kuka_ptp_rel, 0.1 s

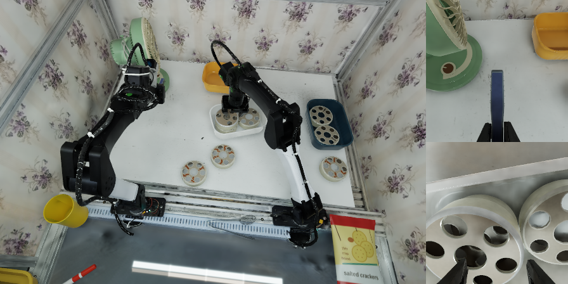R joints 32 143 136 -83 0 26, 402 -40 80, 3 3 -100, 11 -99 -3, 53. L joints -7 80 61 -20 1 0, 406 260 207, 78 -9 -63, -11 -99 0, 10. Camera -196 8 894, 49 3 -87, 7 -100 0

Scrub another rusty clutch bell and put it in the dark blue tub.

R: PTP_REL {A1 1.40, A2 -1.61, A3 0.62, A4 -1.78, A5 -0.09, A6 -1.63}
R: GRIP(51.9)
L: GRIP(0.0)
